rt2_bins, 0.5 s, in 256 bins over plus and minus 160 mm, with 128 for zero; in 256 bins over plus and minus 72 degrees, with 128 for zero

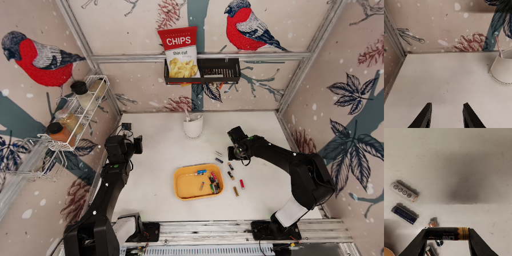R 339 -178 72, 34 -4 -94, -1 -100 4, 49. L 366 323 213, 92 -6 -39, -6 -100 1, 37. Camera -109 55 858, 63 0 -77, -1 -100 -1

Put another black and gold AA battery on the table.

0 129 128 89 129 128 129 136 128 128 128 128 128 128 146
